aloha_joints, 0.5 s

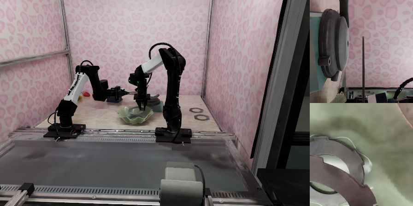R joints 50 87 57 -54 5 43, 187 -106 81, 12 3 -99, 11 -99 -1, 19. L joints -14 136 65 78 76 -98, 409 36 113, 1 -100 2, 3 2 100, 2. Camera -998 -292 536, 94 8 -33, 9 -100 0
[-0.244, 2.369, 1.127, 1.358, 1.324, -1.702, 0.02, 0.869, 1.515, 0.991, -0.946, 0.081, 0.750, 0.21]

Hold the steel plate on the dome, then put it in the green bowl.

[-0.244, 2.369, 1.127, 1.357, 1.324, -1.702, 0.00, 0.875, 1.490, 0.988, -0.911, 0.093, 0.769, 0.09]
